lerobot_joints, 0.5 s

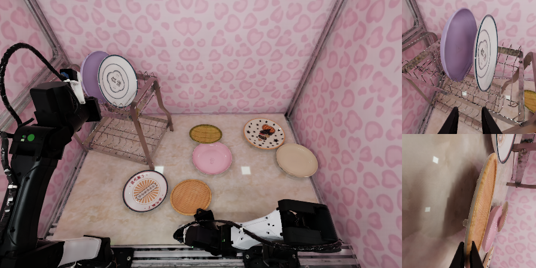R joints 84 82 25 1 48 -44, 153 -46 48, 77 30 -56, 52 22 83, 6. L joints -7 74 102 -49 -13 -5, 365 297 449, 93 11 -36, 11 -99 0, 30. Camera -130 -52 873, 64 0 -77, -1 -100 -1
{"right_j1.pos": 83.8, "right_j2.pos": 81.6, "right_j3.pos": 24.9, "right_j4.pos": 1.3, "right_j5.pos": 47.9, "right_j6.pos": -43.8, "right_grip.pos": 6, "left_j1.pos": -7.4, "left_j2.pos": 74.1, "left_j3.pos": 102.1, "left_j4.pos": -49.0, "left_j5.pos": -12.7, "left_j6.pos": -4.5, "left_grip.pos": 31}

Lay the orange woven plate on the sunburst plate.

{"right_j1.pos": 84.0, "right_j2.pos": 78.5, "right_j3.pos": 27.6, "right_j4.pos": -3.4, "right_j5.pos": 50.7, "right_j6.pos": -43.4, "right_grip.pos": 0, "left_j1.pos": -7.4, "left_j2.pos": 74.1, "left_j3.pos": 102.1, "left_j4.pos": -49.0, "left_j5.pos": -12.7, "left_j6.pos": -4.5, "left_grip.pos": 32}
